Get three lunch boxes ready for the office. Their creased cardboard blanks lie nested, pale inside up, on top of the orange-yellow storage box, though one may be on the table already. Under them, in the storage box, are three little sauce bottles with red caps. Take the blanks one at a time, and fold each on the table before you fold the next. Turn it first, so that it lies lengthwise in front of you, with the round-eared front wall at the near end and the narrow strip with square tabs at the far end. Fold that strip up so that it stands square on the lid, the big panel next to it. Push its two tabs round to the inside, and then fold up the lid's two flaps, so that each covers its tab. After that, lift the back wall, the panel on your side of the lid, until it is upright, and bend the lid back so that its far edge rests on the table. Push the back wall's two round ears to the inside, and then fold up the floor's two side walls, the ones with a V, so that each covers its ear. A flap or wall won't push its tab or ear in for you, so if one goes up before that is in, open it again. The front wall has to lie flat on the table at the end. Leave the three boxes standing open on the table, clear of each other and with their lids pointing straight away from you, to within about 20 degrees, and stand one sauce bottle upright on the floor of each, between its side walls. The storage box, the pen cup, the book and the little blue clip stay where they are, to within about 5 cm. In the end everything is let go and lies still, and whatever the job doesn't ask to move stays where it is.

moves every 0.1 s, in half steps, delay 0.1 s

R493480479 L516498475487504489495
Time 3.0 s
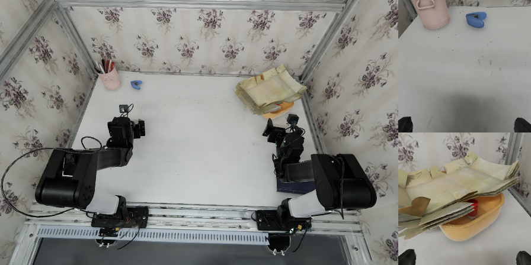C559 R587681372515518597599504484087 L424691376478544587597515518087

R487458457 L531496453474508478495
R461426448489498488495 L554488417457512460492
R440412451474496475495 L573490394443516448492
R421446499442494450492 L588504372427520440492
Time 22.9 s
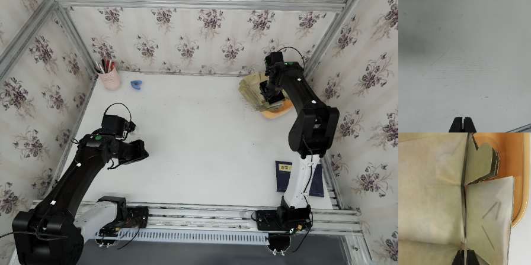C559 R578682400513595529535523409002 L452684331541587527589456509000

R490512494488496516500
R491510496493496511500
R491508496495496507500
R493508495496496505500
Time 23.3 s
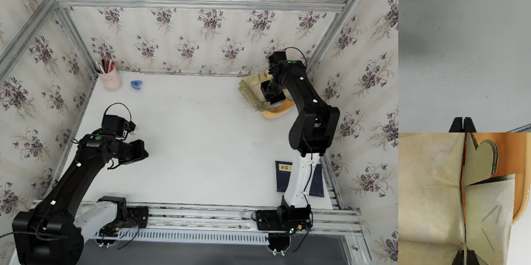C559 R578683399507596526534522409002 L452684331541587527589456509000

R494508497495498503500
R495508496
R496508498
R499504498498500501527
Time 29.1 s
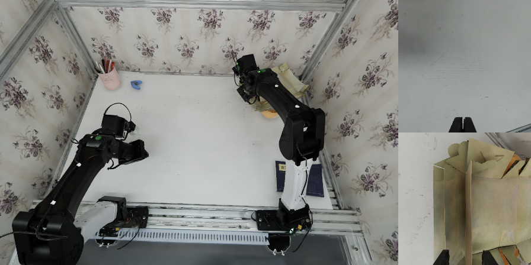C559 R560675407527580553578449537028 L452684331541587527589456509000

R507516521
R511528528501502495500
R514542533
R515554535
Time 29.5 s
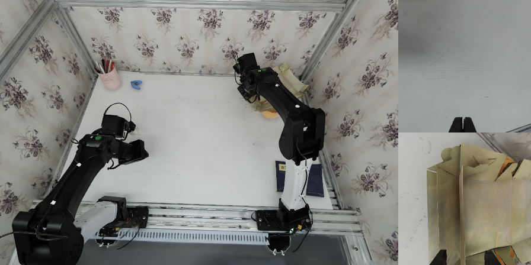C559 R561674409528579555578448535032 L452684331541587527589456509000

R513552532
R509544527
R504534523
R499528519
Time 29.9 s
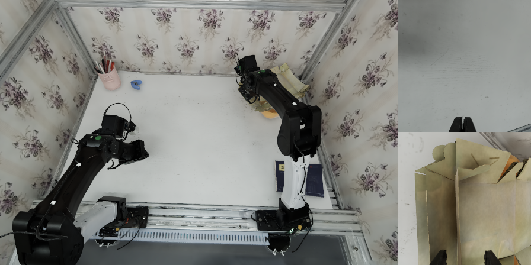C559 R564679412530579554578447534032 L452684331541587527589456509000

R499526514
R498524513
R499524510499496498495
R499524510497496499495
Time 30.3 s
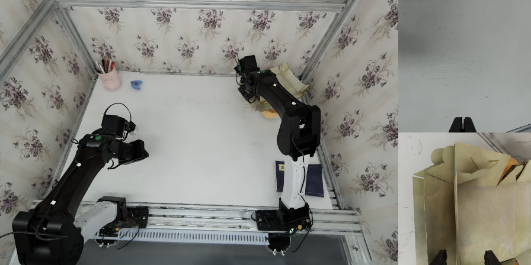C559 R564679413530578555578447534031 L452684331541587527589456509000

R499526510496496498492
R499526505496498498492
R498518504497498499492
R498504501500498500492
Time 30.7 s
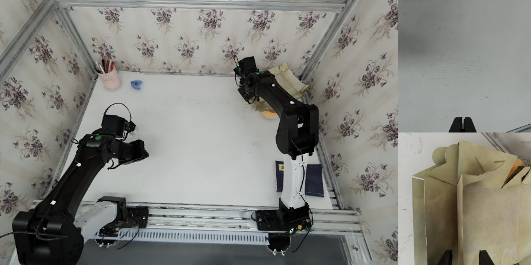C559 R564682414530579554577447535021 L452684331541587527589456509000

R498496501501498502492
R497498499500500500493
hold
hold
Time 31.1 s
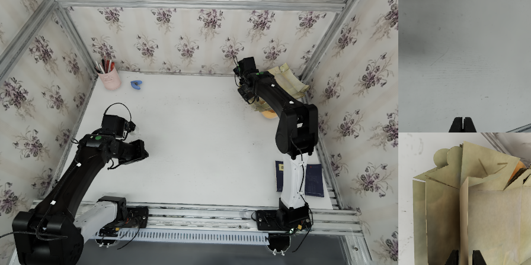C559 R564683415530578554577446535011 L452684331541587527589456509000

hold
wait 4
R501498497500500500495
R502498499500500500495
R502498499500500500495
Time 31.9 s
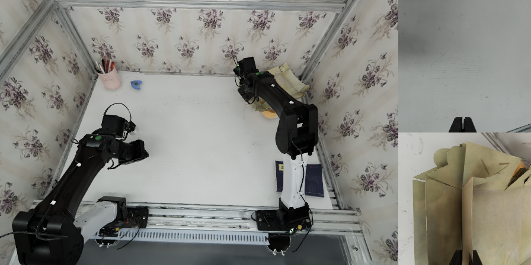C559 R564683415530579554577446535004 L452684331541587527589456509000

hold
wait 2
R495486496503500494506
R493474495505500488500
R491458492510502478500
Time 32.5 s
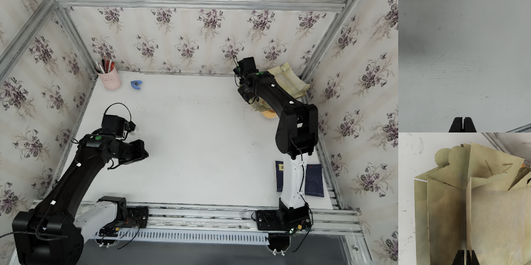C559 R564683414530578554576446535002 L452684331541587527589456509000

R485444490514502469500
R481430488520502459500
R484420488525502451500
R490420490528502452500
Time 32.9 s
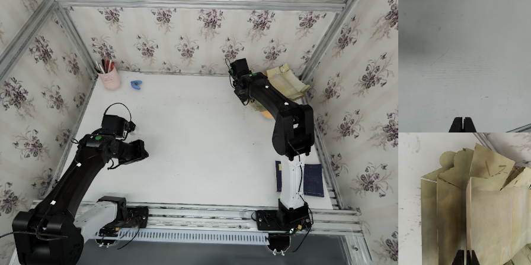C559 R561679413541571557568434533002 L452684331541587527589456509000

R498424492528502456500
R505438497522504469500
R509450500517504481500
R507458501513504490500
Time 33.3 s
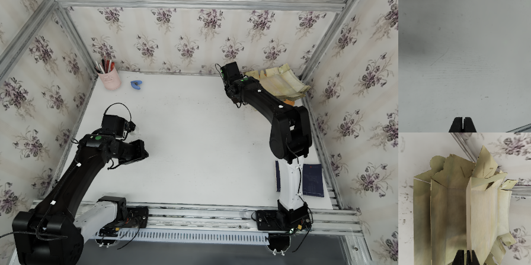C559 R559673412552558563554421528002 L452684331541587527589456509000

R503466498510502494500
R501468497509500495500
R501468497510500497500
R501474497508500498500
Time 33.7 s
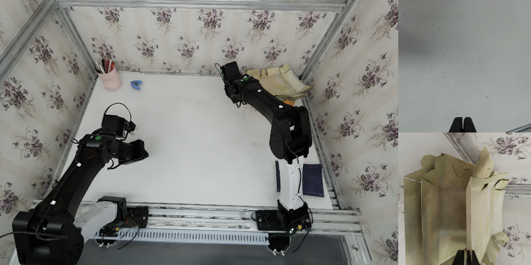C559 R559671413554555564552419526002 L452684331541587527589456509000

R499482498
R497492499
R497504499
R497508499
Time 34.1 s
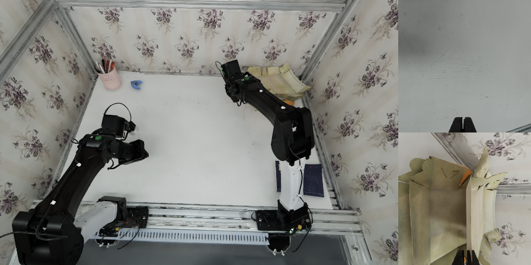C559 R560668412555552565551417523002 L452684331541587527589456509000

R499506498
R500504500
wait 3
R497496499505500488500
R494490497511502475500
R490476494518502455500
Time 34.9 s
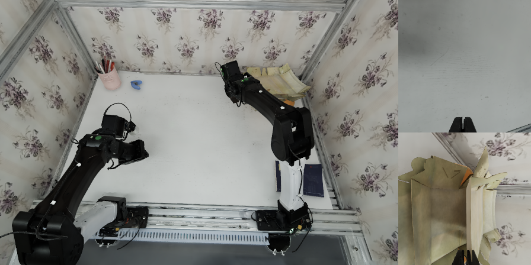C559 R559669412556551566549416523002 L452684331541587527589456509000

R488458495527502443500
R484416493536504434500
R480376493545506429500
R469336478543502446500
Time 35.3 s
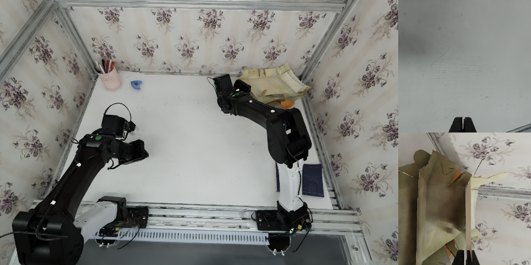C559 R556669410564528571521404519002 L452684331541587527589456509000

R461312460537500463500
R448346417529484481500
R439392385522470494500
R437454365512460498500
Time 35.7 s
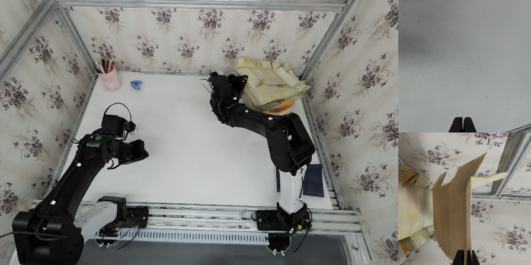C559 R548648402562504578501400505002 L452684331541587527589456509000

R429490370509454500500
R424506378505450501500
R422508379504448502500
R422504379506446506500
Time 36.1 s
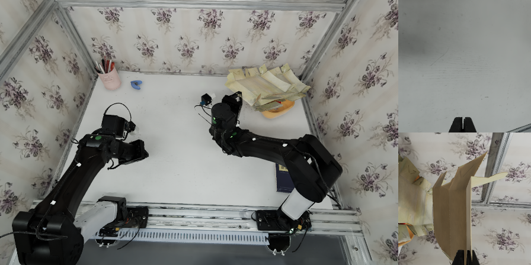C559 R537647378543502590497400503002 L452684331541587527589456509000

R421502377506446506500
R420508375504446507500
R420510375504446507500
R421512373501448506500
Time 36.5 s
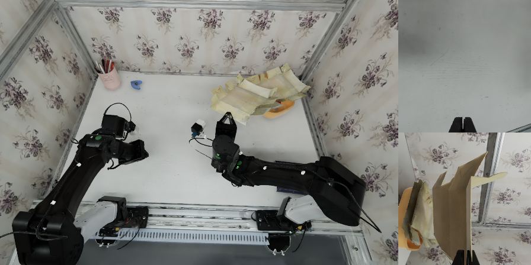C559 R525648356516501599497400501002 L452684331541587527589456509000

R421514373501450506500
R422514372501450506500
R427520371499452503500
R437540382498458504500
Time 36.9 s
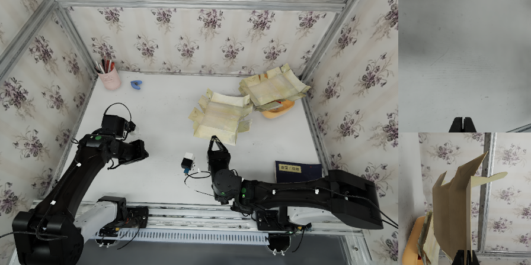C559 R512650333484500599497400500002 L452684331541587527589456509000

R441558393497462506500
R462602434496478505500
R476638470493490504500
R489654488481498506500
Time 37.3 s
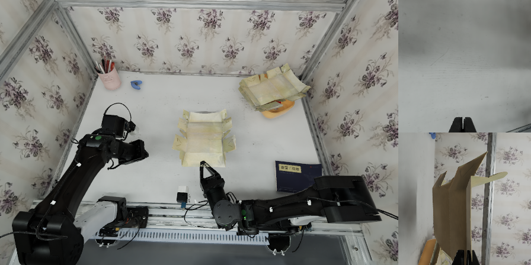C559 R503662316464502593495400500002 L452684331541587527589456509000

R493648488467500514500
R492622482441502522500
R492618477422500517500
R494608481417500508500
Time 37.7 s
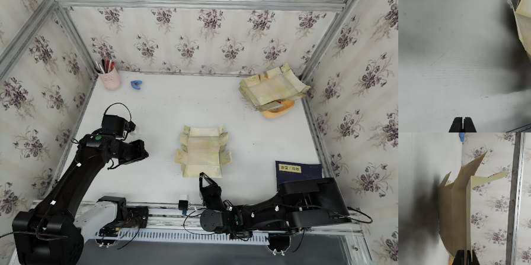C559 R502682314464516592498401516002 L452684331541587527589456509000

R506604487416500502500
R515596494425500494500
R512584498434502494500
R505560493449500495500
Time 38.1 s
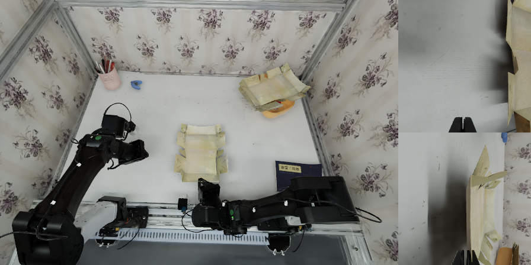C559 R502694313463546581501413550002 L452684331541587527589456509000

R497542490460498498500
R495528491474498499500
R494516494481500499500
R494510497488500500500
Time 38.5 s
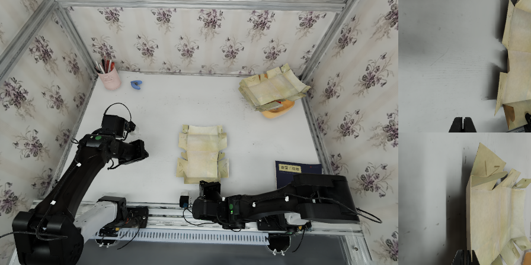C559 R503700313463559572500423564002 L452684331541587527589456509000

R495506499491500500500
R496504500493500499500
R497502502495502499500
R497502502
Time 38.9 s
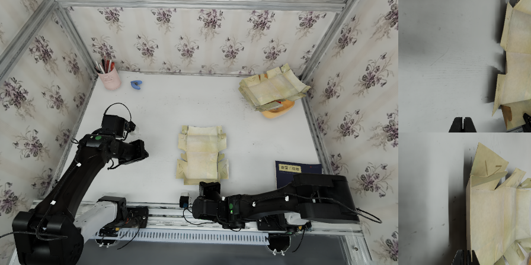C559 R503701312463561570500425566002 L452684331541587527589456509000

hold
R500504500
R503506501
R501504502
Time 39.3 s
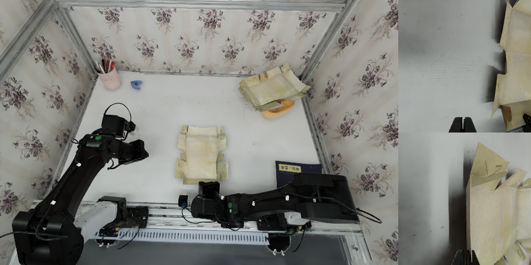C559 R502701312463562569501426567002 L452684331541587527589456509000

R501504502
R501504502
R501504502
hold
hold
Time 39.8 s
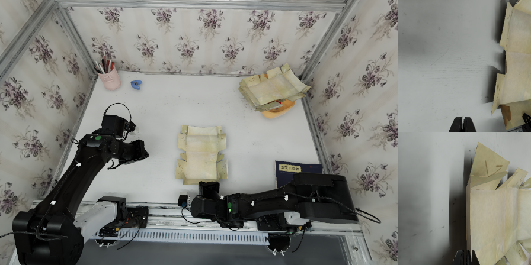C559 R503701312464563569500426567002 L452684331541587527589456509000

hold
hold
R500500500501500502525 L527488510501498502500
R500500500501500502525 L555478519
R505490488500500500515 L595460538502494503500
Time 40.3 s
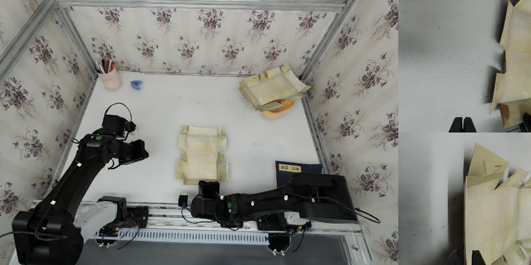C559 R503701312464563569500426567018 L454684331540588526589456509000

R512480477 L615446557505486504500
R524460454 L624452572505480504500
R532436436 L623466579505474504500
R541426500483494510500 L590502573505476504500
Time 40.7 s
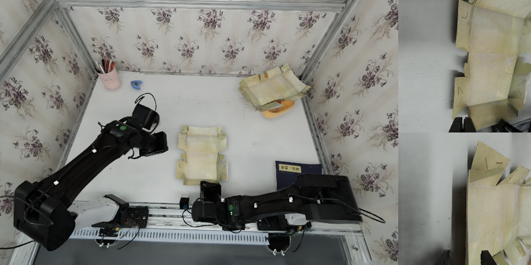C559 R504699308464564568499427568025 L473677337539589524591458506000

R554430575463490512500 L561528562505478501500
R565442631449484511506 L530534545507482501500
R555458621442466508506 L519526537508488498500
R532472592435446507507 L512516525506492499500
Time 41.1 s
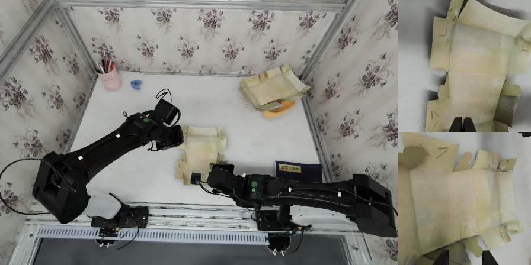C559 R514685325461569561514439578029 L483681344536590526591460513000

R512462581433436515500 L509510516504496500500
R507456577430434523505 L505506509
R509456568430434526500 L504506507
R507470565431440528500 L503506505
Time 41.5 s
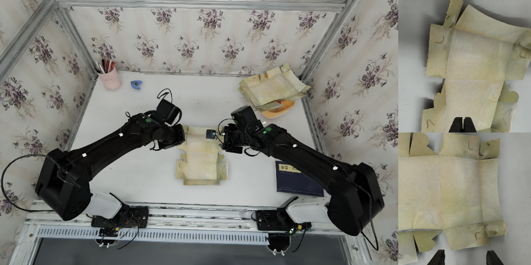C559 R522679352452581533508467594036 L484682346536589528590459514000

R503482563432446527500 L503506505
R491510533448458522500 L502506503
R482530505462468517500 L500506500
R481528474473478513500 L498504501
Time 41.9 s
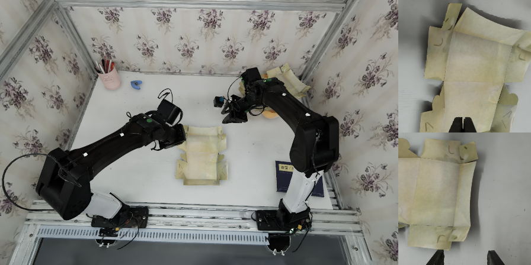C559 R525678373441581504494491599037 L485682347536589529590459514000

R476514479481482511500
R478502482490488510500
R483496482492492509500
R486494476492492509500
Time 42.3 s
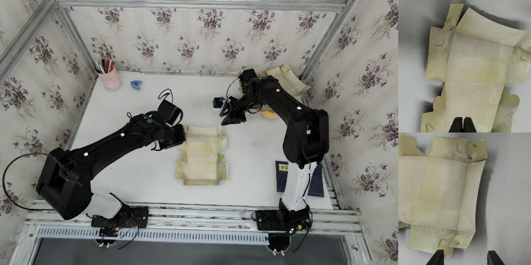C559 R524682373440580495488497599037 L485683347535589529590459514000

R486494476491494508500
R486496476491494508500
R486496476491494508500
R488496479492494507500
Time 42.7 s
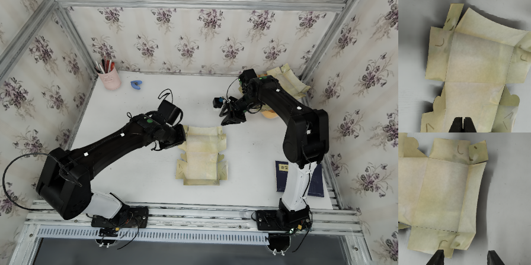C559 R523682372439579495488497599037 L485683347535589529590459514000

R491498484494496506500
R493500488
R495502491
R497504495
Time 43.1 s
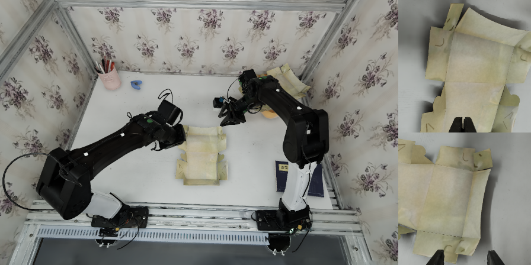C559 R522681371437577492486499599037 L485683347535589529590459514000

R501504497
R502504499
hold
hold
